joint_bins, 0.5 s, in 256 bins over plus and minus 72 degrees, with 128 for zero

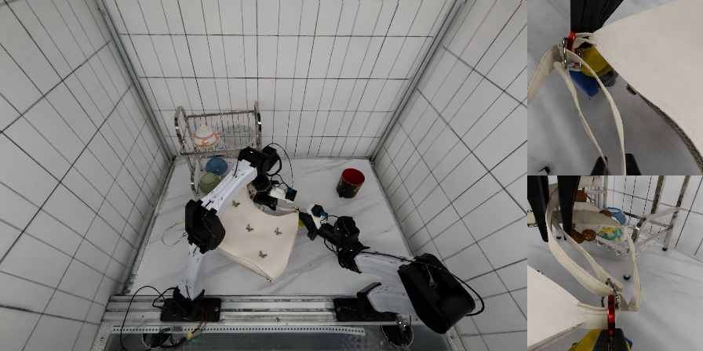R joints 26 74 16 49 -22 -7, 294 -94 148, 66 73 -16, 75 -66 7, 4. L joints -34 124 129 -91 24 80, 313 11 186, -17 -38 -91, -91 42 0, 11. Camera -124 56 882, 65 -1 -76, 0 -100 1

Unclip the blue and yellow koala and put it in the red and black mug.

131 117 132 107 136 107 0 128 128 128 128 128 128 0
